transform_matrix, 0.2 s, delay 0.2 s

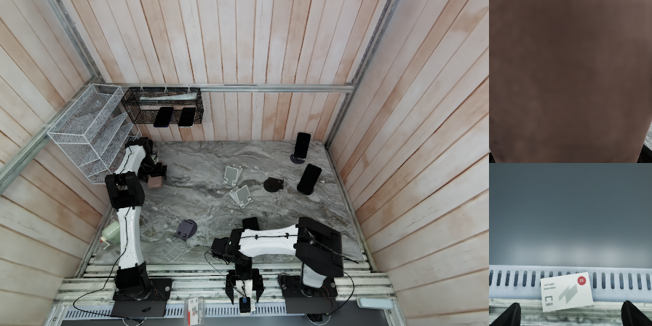R -43 -68 71, -65 -3 -76, -3 100 -2, 78. L 496 386 12, -1 0 -100, 17 -99 0, 90. Camera -128 -63 888, 64 -1 -77, -2 -100 0
right matrix: -0.762 -0.030 -0.646 -0.043 -0.013 0.999 -0.031 -0.068 0.647 -0.016 -0.762 0.071; gripper: 0.078
left matrix: 0.986 0.169 -0.010 0.496 0.169 -0.986 0.003 0.386 -0.009 -0.004 -1.000 0.012; gripper: 0.090

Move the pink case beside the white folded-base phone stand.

left matrix: 0.984 0.177 -0.017 0.495 0.177 -0.984 -0.005 0.387 -0.017 0.002 -1.000 0.010; gripper: 0.059
